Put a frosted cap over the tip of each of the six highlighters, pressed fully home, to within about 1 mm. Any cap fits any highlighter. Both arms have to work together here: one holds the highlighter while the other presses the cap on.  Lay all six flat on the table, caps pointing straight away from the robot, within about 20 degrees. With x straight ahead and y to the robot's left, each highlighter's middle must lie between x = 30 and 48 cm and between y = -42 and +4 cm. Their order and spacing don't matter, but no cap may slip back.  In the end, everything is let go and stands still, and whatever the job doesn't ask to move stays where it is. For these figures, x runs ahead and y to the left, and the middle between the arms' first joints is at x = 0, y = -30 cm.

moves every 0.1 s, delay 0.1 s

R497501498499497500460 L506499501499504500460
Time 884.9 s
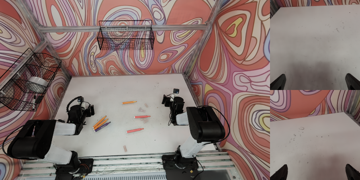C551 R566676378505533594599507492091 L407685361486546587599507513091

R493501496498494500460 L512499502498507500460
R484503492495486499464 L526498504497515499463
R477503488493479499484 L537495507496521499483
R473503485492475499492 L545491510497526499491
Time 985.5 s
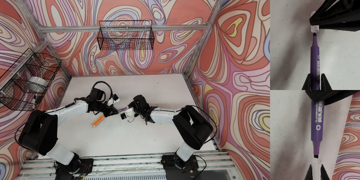C551 R486678356444561555468422554013 L468678344568572513548470417014

R490501495
R489501495
R484501493
R482501491
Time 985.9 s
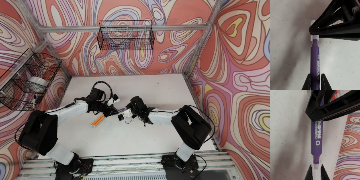C551 R483678354444561556469422555013 L467678344567573514548471417014

R483500491
R479499488
R475497486500497502490 L503498502
R472497484500496502490 L504497502
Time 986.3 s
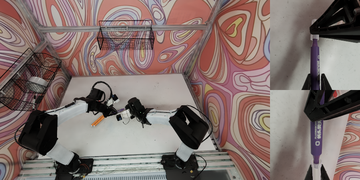C551 R482680354449563559470423556013 L466679344566574513549471418014

R473495485500495503490 L505496502501499497490
R472494484500493503490 L507495503501500496490
R470492483500492504490 L508494504502500496490
R468491483500492504490 L508493505502500496490
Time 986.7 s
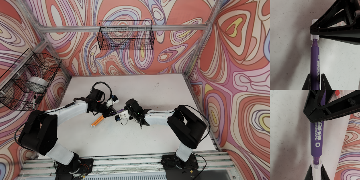C551 R481681353452564560470424557014 L465680343565575512550471418013

R466491481500491505490 L509493505502500496490
R464490481500491505490 L509493506503500495490
R464489480501490506490 L510492506503500495490
R465488481501489506490 L511491507504500495490
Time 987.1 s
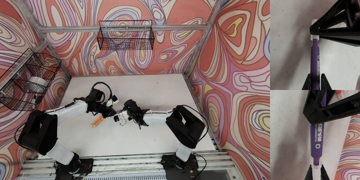C551 R480682353454565561470424558014 L464680342564576512550470419013

R466488481500488507490 L511491507504500495490
R466487481500488507490 L512491507504501494490
R466487481500488507490 L512491507504500494490
R466487481500488507490 L512491507504500495490
R466487481500488507490 L512491507504500495490
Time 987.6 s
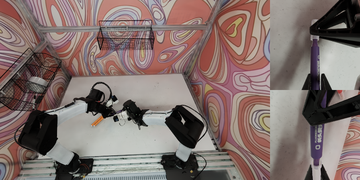C551 R480682353455565562470424558014 L464680342564576511551470419013

R466487482501488507490 L512490508504500494490
R466487482501487507490 L512490508504500494490
R474487486500487507490 L512490508504500494490
R481487490500487507490 L512490508504500494490
R489487493500487508490 L512490508504500494490
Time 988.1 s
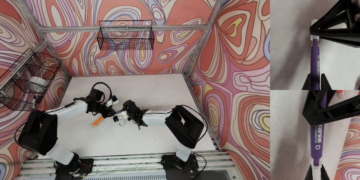C551 R480682353455565562470424558014 L464680342564576511551470419013

R496487497500488507490 L512490507505501494490
R503488499501489506490 L512491506504501495490
R512491501501492504490 L510492504503501496490
R517493503500492504490 L506494502503502497490
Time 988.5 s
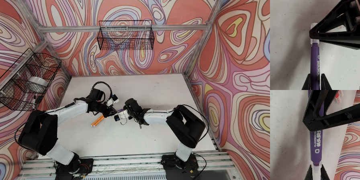C551 R481680355450563559469423556014 L466679344565575514552470420014

R516494502500493504490 L504495501503503497490
R512496500500494503490 L502497500501502498490
R513498499499496502490 L500499498
R516500501498497501490 L499500497
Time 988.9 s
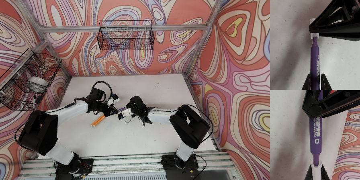C551 R484679356445561557469421554014 L468678345567572515550471419014

R518501502 L499500497
R520502502 L498501497
R520502503 L498501496
R519502503 L499501496
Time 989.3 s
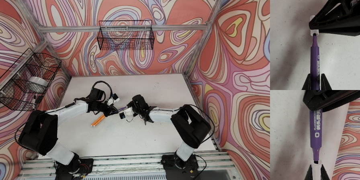C551 R488679359444561556470422554014 L468678345568572514548471417013

R513500499 L499501499
R512500498 L497502500498498502490
R511500498 L497502501499497502490
R509499497 L498502502499497502490
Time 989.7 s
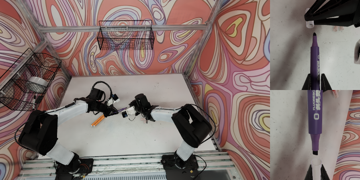C551 R489679359444561556469422555014 L468678344569572513547470417014

R507498496 L498502502499497502490
R507498496 L498501502
R507498497 L498501502
R507499497
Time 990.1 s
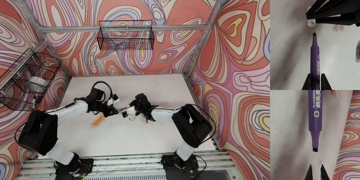C551 R490679359443561555469422554014 L467678344568572514549470418014

R506499497
R504500498
R502501499
hold
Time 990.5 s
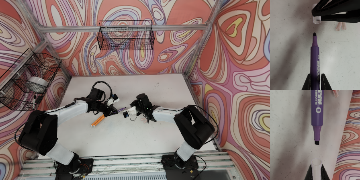C551 R491678359443561555469422555014 L467678344567573514549470418014

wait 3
R497501500500501499490
R494501499501503499490
R491501499501504498490
R491500501501504498490
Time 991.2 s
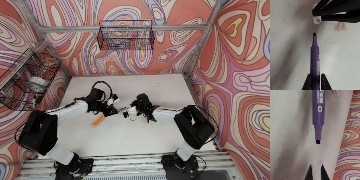C551 R491679358444562555469422555014 L467678344567573514549470418014

R493500502501504499490
R496500504500504499490
R496499505500504500490
R496499504
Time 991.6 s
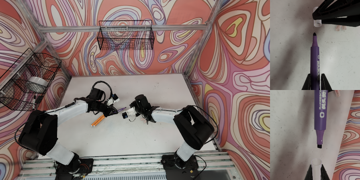C551 R490679358446562556468423555014 L467678344567573514549470418014

R495498504
R495499504
R497501503
R499502501
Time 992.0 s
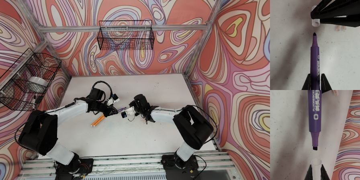C551 R489678359447562558470422555014 L467678344567573514549470418014

hold
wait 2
R498500499
R496500498
R493500496
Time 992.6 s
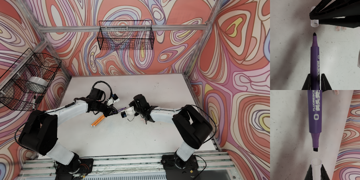C551 R489679358447562558470423556014 L467678344567573514549470418014

R492500496
R491500496
R491499497
R491499496
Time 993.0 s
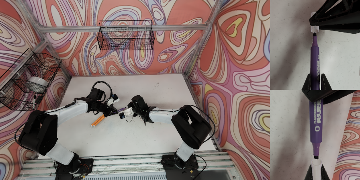C551 R486679357447562558469423555014 L467678344567573514549470418014

R492499496
R491500496
R489500495
R484500492
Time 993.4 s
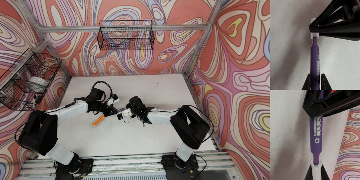C551 R483679355447562558469422555014 L467678344567573514550470418014

R481500491
R486500493
R485499493
R481498491 L503498501
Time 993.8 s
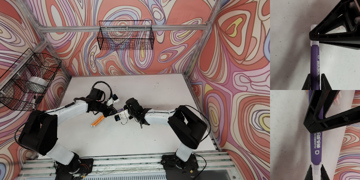C551 R480679353449563559470423556014 L466678344566574514549471418014

R478497490 L503498501
R479496490501496502490 L504497502
R478495489502495502490 L506496502501500497490
R476494488502494503490 L507496503502500496490
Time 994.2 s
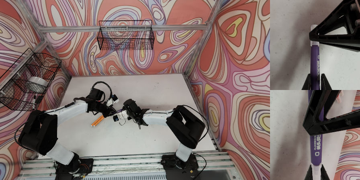C551 R479680353453564560470424558014 L465679343565575513550471418014

R473494487501494503490 L507495503502500496490
R472493486501493504490 L507495503502500496490
R471493485501492504490 L507495503502500496490
R471493485501491504490 L508495503502501496490
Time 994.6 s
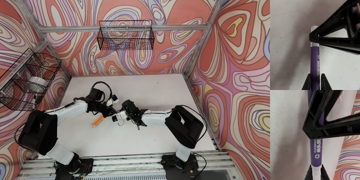C551 R478681352455564562471424558014 L465679343564575513551470419013

R471492485501491505490 L509494504503501496490
R472492486501490505490 L510494504503501495490
R473491486501490505490 L510494504503501495490
R473491486501490505490 L510493504503501495490
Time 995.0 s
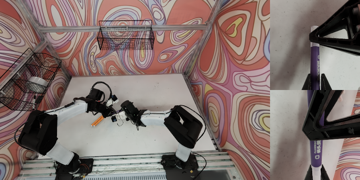C551 R478681352456564563471424558014 L465680343564576512551470419013

R473491486500489505490 L510493504503501495490
R473491486500489505490 L510493504503501495490
R473491486501489506490 L510493504503501495490
R473491486501489506490 L510493504503501495490
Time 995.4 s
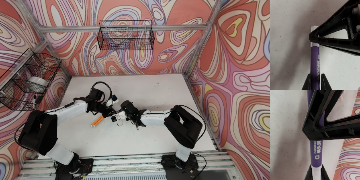C551 R478681352457565563471424558014 L465680343564576512551470419013

R473491486501489506490 L510493504503501495490
R486491493501489506490 L510493504503501495490
R499491500501489506490 L510493504503501495490
R503491502501489506490 L510493504503501495490
R506492502501490505518 L510494504503501495490
R507493500500492504518 L508495502504503496490
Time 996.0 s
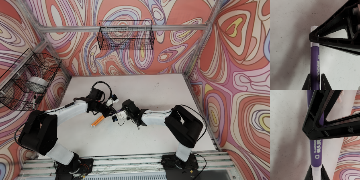C551 R478680354453563561470423556015 L466679344565575514552470420014

R506493496499493504515 L505497500503503497490
R507490493501495503500 L498502499
R510482488502496503500 L491506502499496503490
R515479483501497502500 L487509505500492504490
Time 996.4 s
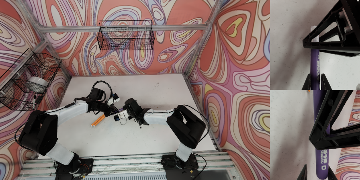C551 R480680353449563559469423557030 L469677345569571514547471417014

R517484485498499500506 L479513512501484505490
R517493487494500497506 L471518518502477506490
R523506487487504494500 L464520525502471507490
R529512486480507492500 L462519531504468508490
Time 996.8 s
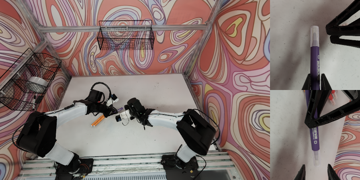C551 R484676349451566557469425559036 L464680347566572524558473423014

R533508487477510492500 L462514533504467508490
R534504486476512493500 L462510533505467508490
R536507483475512493500 L460506534504466508490
R537510479473512493500 L458505533504466509490
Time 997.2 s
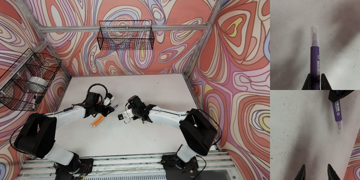C551 R492678348463580547471442576036 L457683354553573543577480439014

R538511478472512494500 L457504532503465509490
R537511478471512495500 L456505530503465509490
R536512476470512496500 L455505529502464509490
R535513475469512496500 L454506529501464510490
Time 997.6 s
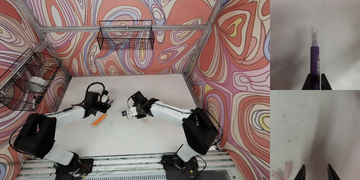C551 R502679346473591532479462590036 L449683362535574557591487461014

R535512473468511497500 L453511530501464510490
R532508473469510498500 L454514530500465510490
R524505475475507499500 L461514523500472508490
R517508476480505500500 L467516517500477507490
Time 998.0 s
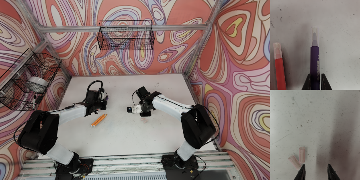C551 R511681343479597513490485598036 L440685369515576563599494485014

R512510478484503500500 L473516513501481506490
R511512482486503500500 L476518512501484506490
R509510485488503501500 L478516510501486505490
R507507487491502501500 L481515508501488505490
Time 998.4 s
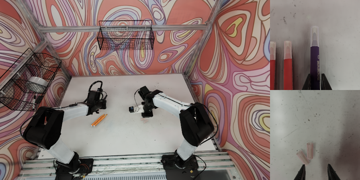C551 R514683341480598505493494600036 L437689371507576565600496494014

R505504488492501501500 L483514506500490504490
R504503489493500501500 L484516504500491504490
R504503489493500501500 L484517502499492504490
R504503490494500501500 L484517501499492504490
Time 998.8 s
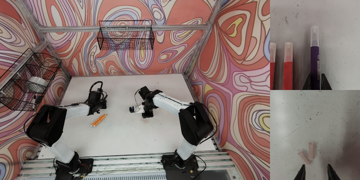C551 R514683340480598502494496600036 L437691373505575566600496496014

R504502492495500501500 L484519499498492504490
R502502494497500501500 L483518498498492504490
R502502495 L483517496498492505490
R501502496 L483515496498492505490
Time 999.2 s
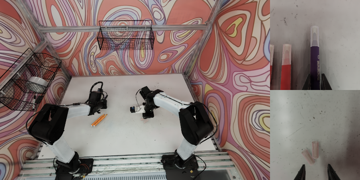C551 R515683339479598499495500600036 L437692374506574567600496496014

R501502497 L483514496497492505490
R501501498 L484514496497493504490
L484514496497493504490
L485512496497494504490
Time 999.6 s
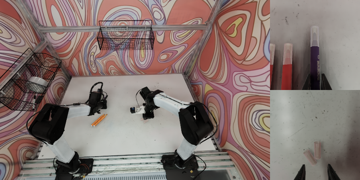C551 R515684338479598498495501600036 L436693373504574567600497498014

L489508498498495503490
R500499502 L493503499499497502490
R500499502 L497501499
R500499502 L499501499
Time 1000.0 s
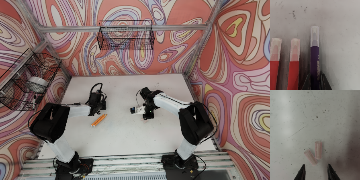C551 R515684337479598498495501600036 L433695373498575566600500503014

R500499502
R500499502 L500501499
R500499502 L500501499
R500499501
R500499501
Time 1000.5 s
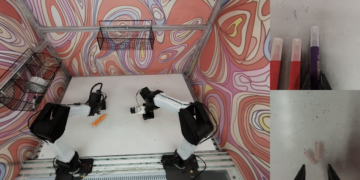C551 R515684338479598498495501600036 L433695373498575566600500503014

hold
R500498501
R500498501
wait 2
L501501499
L502501499
L502501499
L502501499
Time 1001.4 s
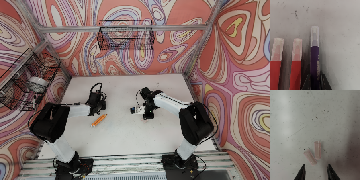C551 R515684338479598498495501600036 L432695373498576565600500504014

R495506501500500499487 L502501499500500500514
R489512502500500499487 L501501499500500500512
R484519502500500499493 L501487499500500500510
R481525502 L501472500
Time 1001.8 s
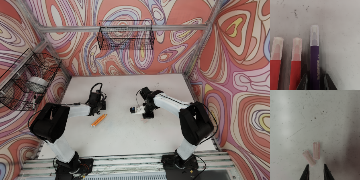C551 R513685338478598500494499600024 L432695373498576565600500504025

R485522501 L503466494501505500500
R492517500 L506460491503509499500
R497511500 L510466484505517498511
R498509499 L511477477505523499511
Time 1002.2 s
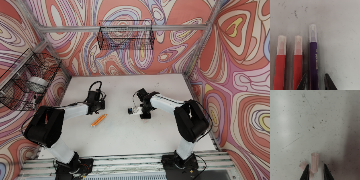C551 R510688339478598500494499600024 L434688369502578563600499497029

R499510497 L511489469503527500506
R499510497 L513492468503529500500
R499516497 L516489470505530499500
R499520497 L517487470506531498500
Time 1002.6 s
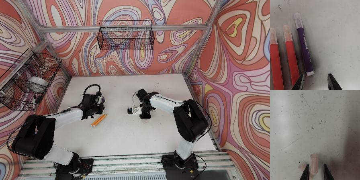C551 R510689339479598500495499600024 L435688359516579559597499476035

R500519498 L517487470506532498500
R500515500 L518488469506532498500
R499508501 L516489473506528498500
R498504501 L514491476506525498500
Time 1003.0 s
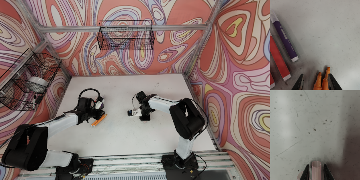C551 R510695338480598498495501600024 L439687348535579551585497447035

R499502501 L510491486506517498500
L507491494505511499500
L506491499505506499500
R500502499 L504490502506504499500
